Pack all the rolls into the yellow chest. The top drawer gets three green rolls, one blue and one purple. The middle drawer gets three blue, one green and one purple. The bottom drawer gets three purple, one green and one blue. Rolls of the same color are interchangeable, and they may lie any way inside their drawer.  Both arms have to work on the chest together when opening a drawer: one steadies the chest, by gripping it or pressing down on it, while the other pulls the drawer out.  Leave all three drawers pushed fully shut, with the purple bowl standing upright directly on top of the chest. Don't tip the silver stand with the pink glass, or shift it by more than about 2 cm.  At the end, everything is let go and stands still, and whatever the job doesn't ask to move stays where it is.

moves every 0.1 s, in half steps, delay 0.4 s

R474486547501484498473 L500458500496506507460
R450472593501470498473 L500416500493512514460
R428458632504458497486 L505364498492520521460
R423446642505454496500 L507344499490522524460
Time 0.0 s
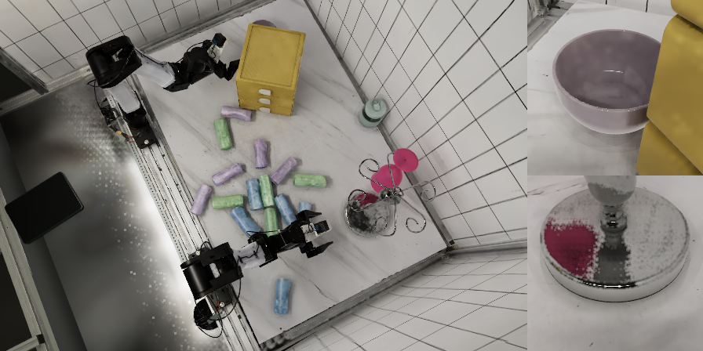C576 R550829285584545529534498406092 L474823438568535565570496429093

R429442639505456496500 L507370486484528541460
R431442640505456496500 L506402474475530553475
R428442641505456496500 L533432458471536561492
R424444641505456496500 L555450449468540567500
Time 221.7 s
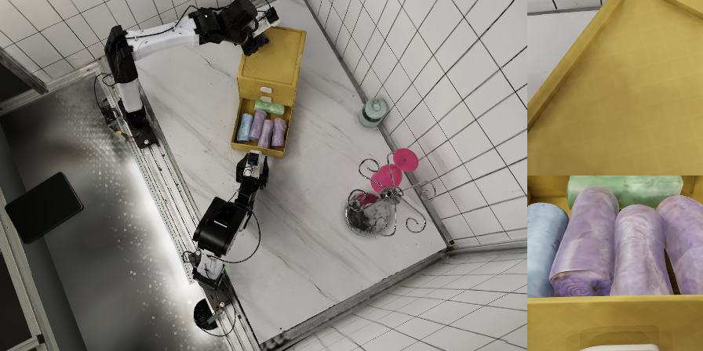C576 R494837348519536591598499481059 L503791428564572527538501408000

R520512602495500502500 L493518496498498508500
R522516615492502503500 L493518496498498508500
R521516616492504503500 L493518496498498508500
R521518612492504503500 L493518496497500505500
R523522608489504503500 L493518496497500505500
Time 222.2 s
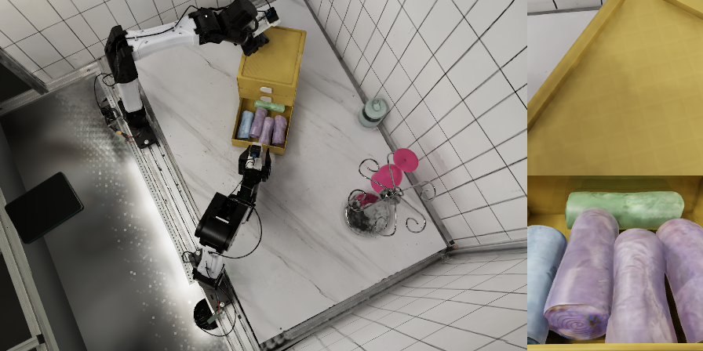C576 R497835357518533593598498482059 L503791428564572527538501408000

R520526589489504503500 L493518496496500507500
R517526572487504503500 L494518495496500507500
R512528547487504503500 L493518496496500507500
R510530534487504503500 L493518496496500507500
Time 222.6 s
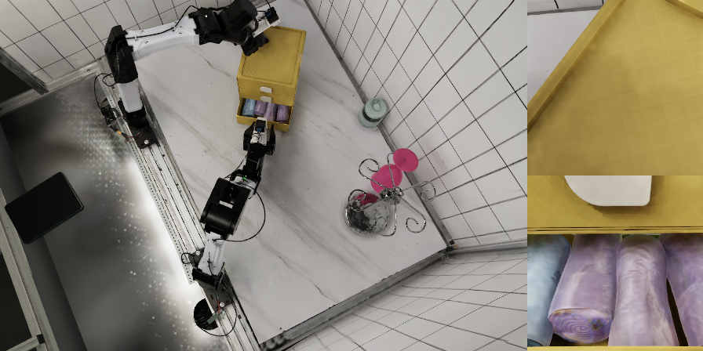C576 R500834378517532593598498482059 L503791428564572527539501408000

R505530516490504502500 L493518496497500505500
R503530504490504502500 L494518495496500507500
R501526498490504502500 L494518495496500507500
R501522498493504501500 L494518495497500505500
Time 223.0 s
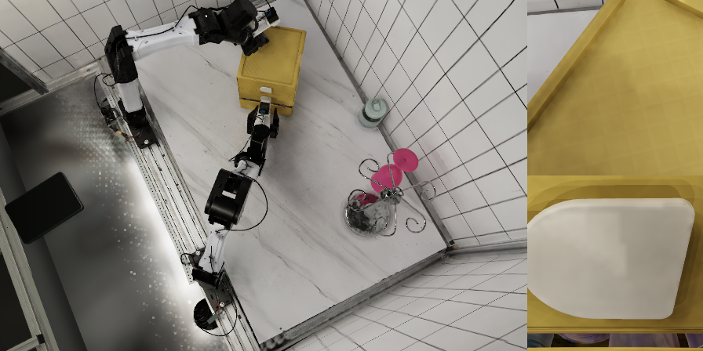C576 R503834391516532593599499483059 L503791428564572527539501408000

R503518499493504501500 L494518495497500505500
R503516499493504501500 L494518495496500507500
R503516499495502502500 L494518495496500507500
R501512498 L494518495497500505500
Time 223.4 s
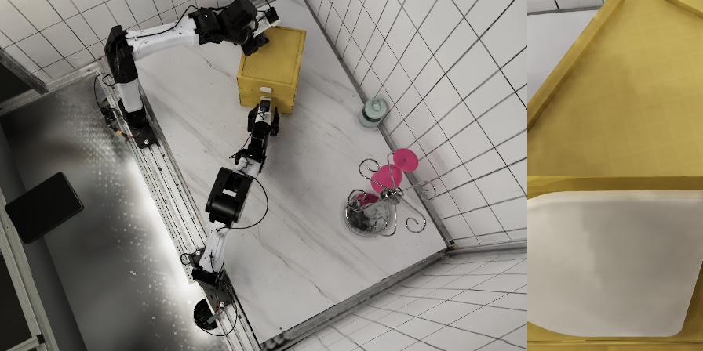C576 R503836392517534592598499482059 L503791428564572527539501408000

R501510498 L494518495497500505500
L494518495496500507500
L494518495496500507500
L494518495497500505500
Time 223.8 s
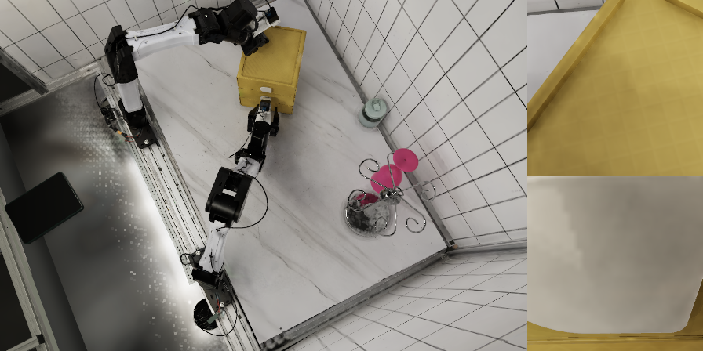C576 R503837392517536592598499482059 L503791428564572527539501408000

L494518495496500507500
R493490465 L494482495496500507500
R487482428 L494446495496500507500
R480458386501500498533 L493410496
R481406374509500496533 L496376495
R484360377520500492518 L503380499506498488500
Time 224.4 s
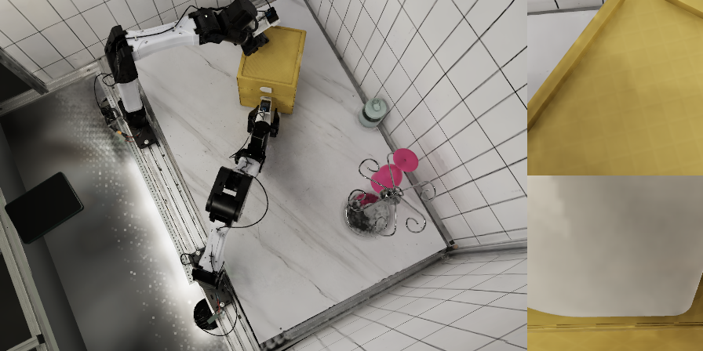C576 R503839392517537591598499481059 L503791428563573527539501408000

R489356376520500492500 L513384505511498474500
R494398416515498492500 L517400506514498469500
R497444458510496494500 L528398512516498465500
R497484487504496497500 L537394515518498460500
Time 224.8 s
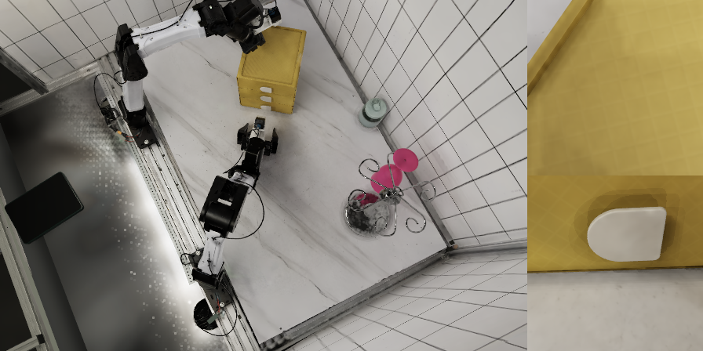C576 R497840373517545588598501481092 L499790427551583521538501408000

R497502487 L541390516519498458500
R497502487 L541394516516498459500
R497502487 L537402516517498462500
R498500490 L528422515514498469500
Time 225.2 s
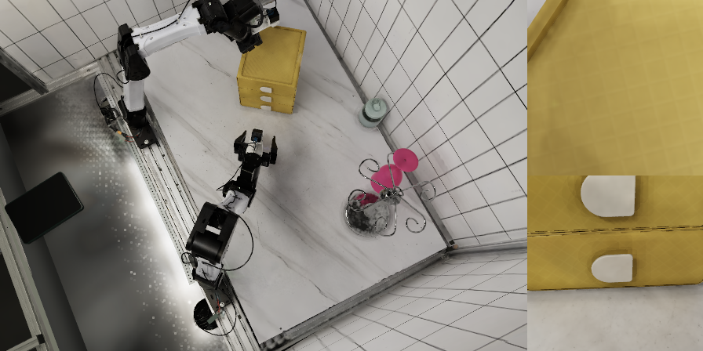C576 R497823362519536591598500480092 L496790425546587519538501407000

R501492494 L523452512509498478500
R501488498 L521480511506498488500
R500486500 L517498511504498493500
R502486501 L512504508
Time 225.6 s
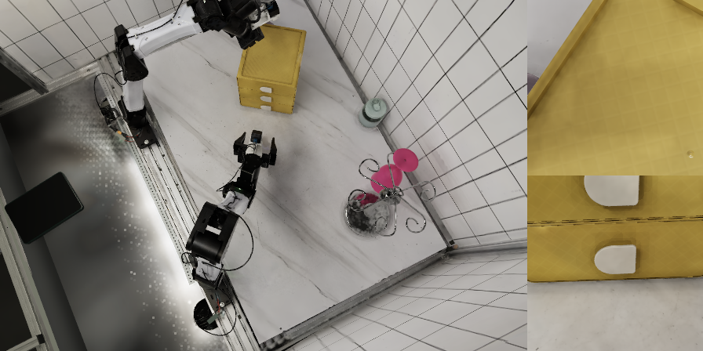C576 R496825361518538591598500481092 L499781426555581523538501407000

R502486501 L507510504
R502492501 L501514503
R502496501 L500516500
L498518499497500505500
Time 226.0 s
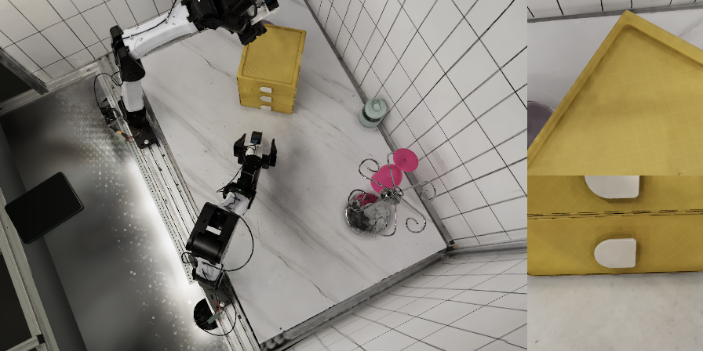C576 R496825360518538591598500481092 L501775427561575526538501408000

L498516499
L498514499
L498514499
L498514499
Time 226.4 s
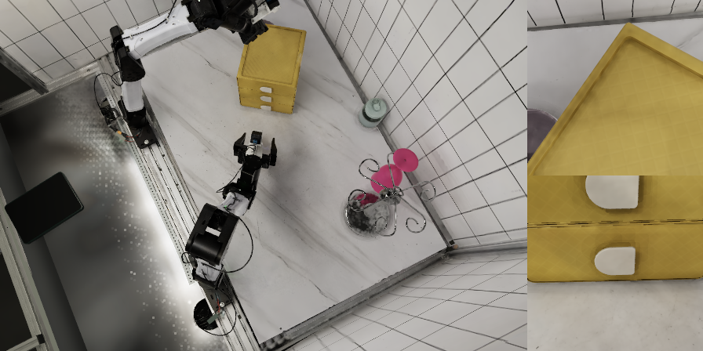C576 R496824360518537591598499481092 L502775427562574527539501408000

L500512500
L500506500
hold
hold
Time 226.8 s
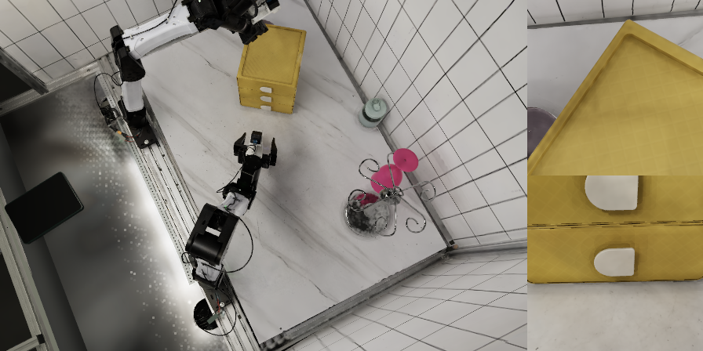C576 R496824360518537591598499481092 L502776427561574526539501408000

L498494499
L500494500
L500492500
L500492500
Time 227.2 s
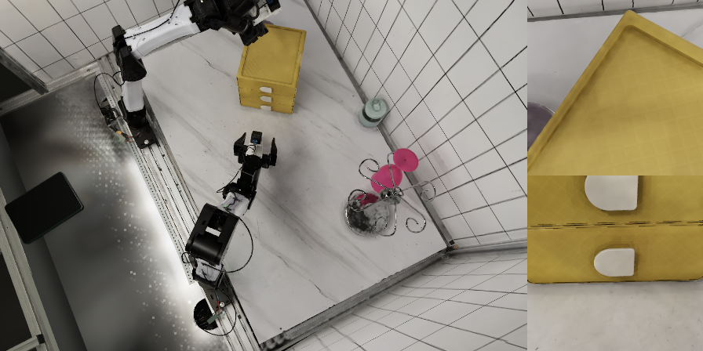C576 R496824360518537591598499481092 L502777427560576526539501408000

L500492500
L500492500
L500492500
L459486537500496500540
L418478573499492502540
L383474602498490504538
L365472611500490504513
L376498598498494508507
L393530591496498512500
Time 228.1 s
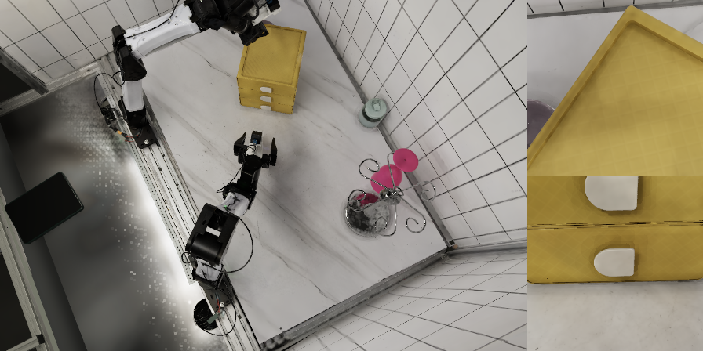C576 R496824360518537591598499481092 L500778430559576526540500408026

L442586574494498512500
L482628558492496512500
L528656541494496508500
L560658537498494504500
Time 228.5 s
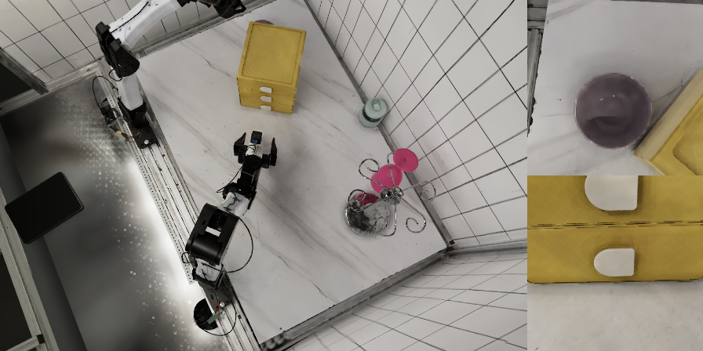C576 R496824360518537591598499481092 L480774452554577534552501415051

L572648544503494499500
L576636550505494496500
L558592545507494495500
L540556536508496493500
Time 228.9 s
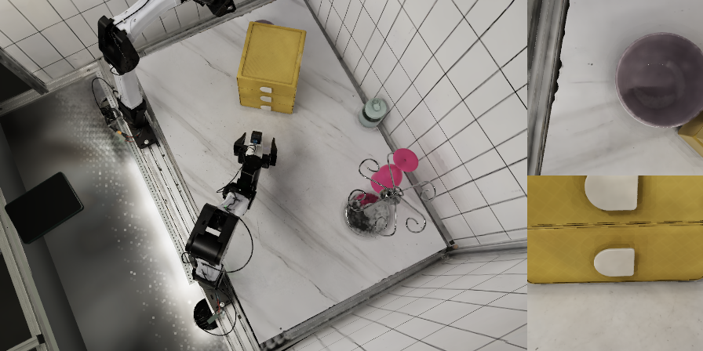C576 R496824360518537591598499481092 L475797461545584530557500418051

L523522521507498495500
L512508511506498496500
L507512504
L504516502
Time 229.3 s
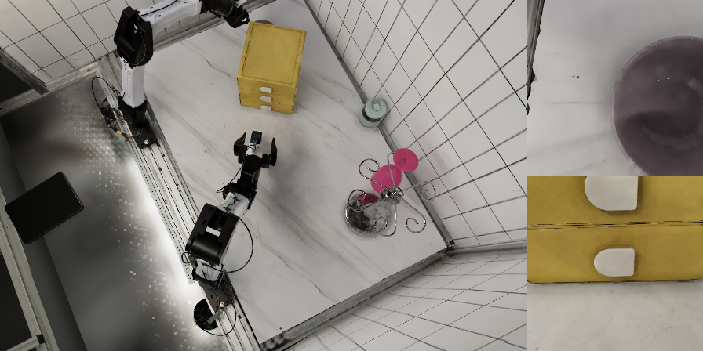C576 R496824360518537591598499481092 L483815466544585530558499419051

L503516499
L501518498
L501518498
L499516497
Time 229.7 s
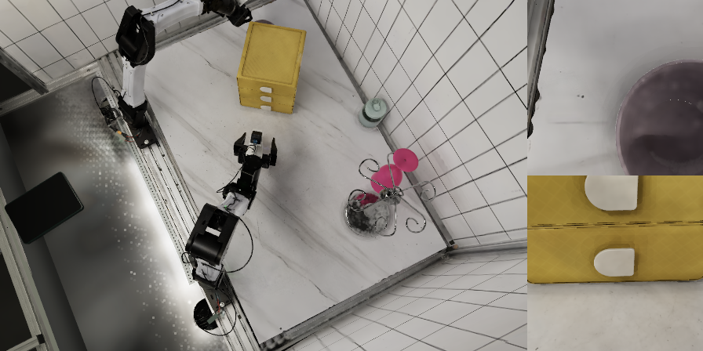C576 R496824360518537591598499481092 L485814468546582533559500419051

L498510499
L498504499
hold
hold
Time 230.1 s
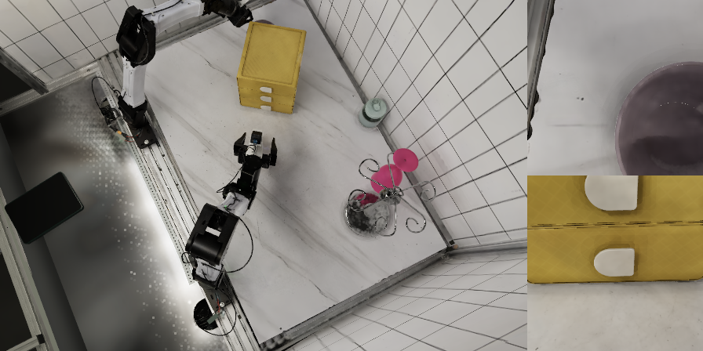C576 R496824360518537591598499481092 L485816468545582534559501419051

L512520508
L522542518
L532560525
L539562529
L539554529
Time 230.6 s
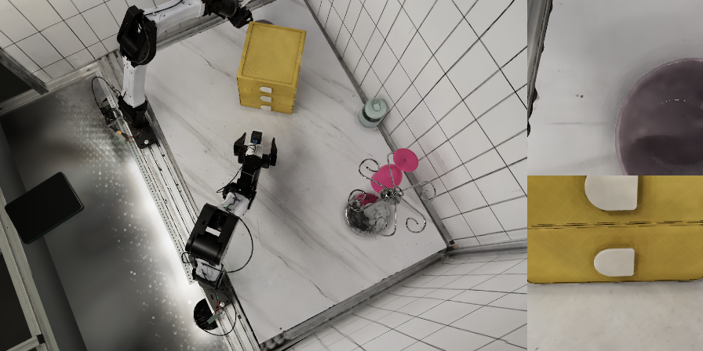C576 R496824360518537591598499481092 L485817468545583534559501419051

L542542533506500492500
L533528528507500490500
L525520522507500490500
L519502516507500490460
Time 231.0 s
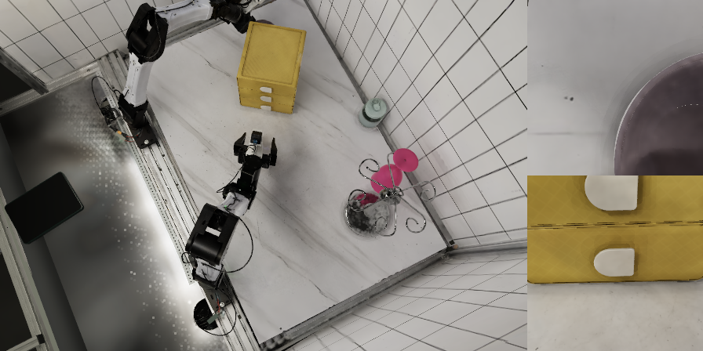C576 R496824360518537591598499481092 L488832470542586530559500419051

L512494511505500494460
L506496505504500497467
L503498504501500498488
L504498502501500498494
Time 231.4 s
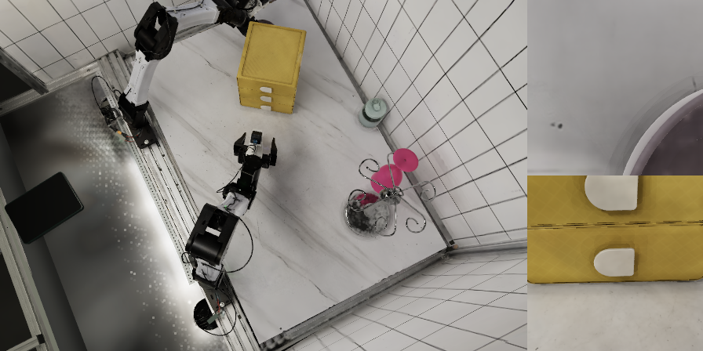C576 R496824360518537591598499481092 L491838473543584532559500419042

L504500502501502498494
L504500502501502498494
L501476507
L497452514
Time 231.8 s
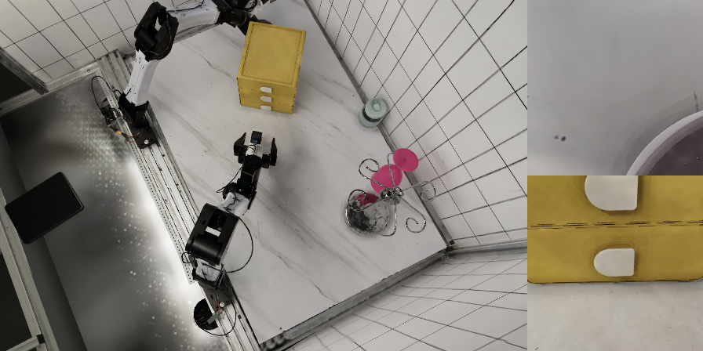C576 R496824360518537591598499481092 L492837474545583533559501419007

L496428521
L499406524
L497424519
L491454509
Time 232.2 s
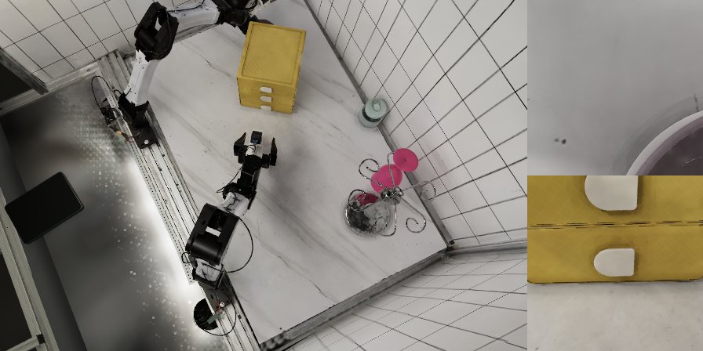C576 R496824360518537591598499481092 L492837474545583533559501419007

L489476499
L495478497
L497474501
L501472503
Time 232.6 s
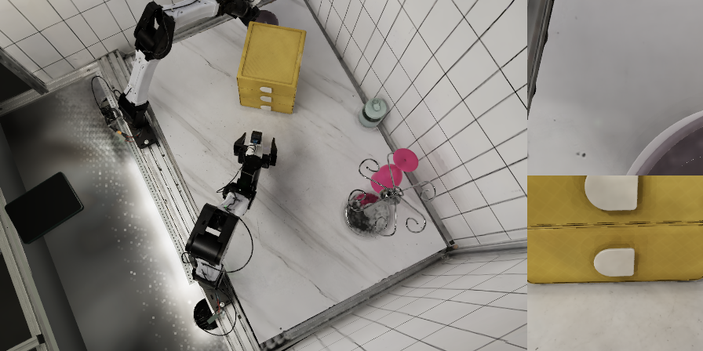C576 R496824360518537591598499481092 L493828477545582535560501420007

L500472504
L502474505
L501480503
L502482501
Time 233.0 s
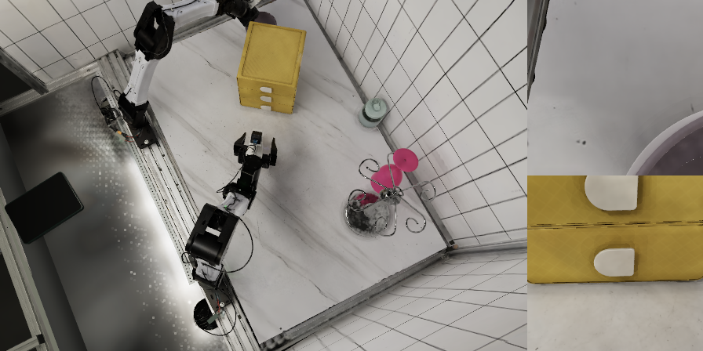C576 R496824360518537591598499481092 L492829476543584533559501419007

L502482501
L502484501
L502486501
L502490501
